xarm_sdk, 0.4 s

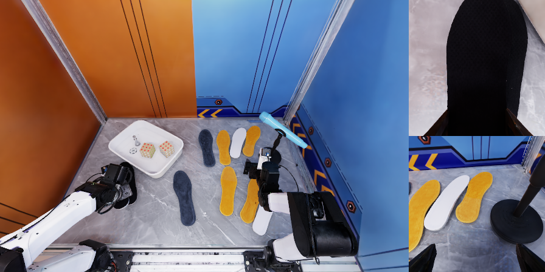R 381 -313 81, 91 -8 -41, -9 -100 -1, 92. L 241 309 62, 39 30 -87, 51 -86 -7, 64. Camera -61 -64 788, 65 0 -76, 0 -100 -1
right.set_servo_cartesian([381.1, -312.8, 80.8, -178.6, -65.8, -6.6])
right.set_gripper_position(850)
left.set_servo_cartesian([241.5, 308.6, 62.0, -175.6, -29.1, 28.5])
left.set_gripper_position(591)

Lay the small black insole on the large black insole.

right.set_servo_cartesian([381.3, -312.7, 81.1, -178.6, -65.9, -6.7])
left.set_servo_cartesian([270.2, 294.7, 48.4, -180.0, -30.8, 30.9])
left.set_gripper_position(215)
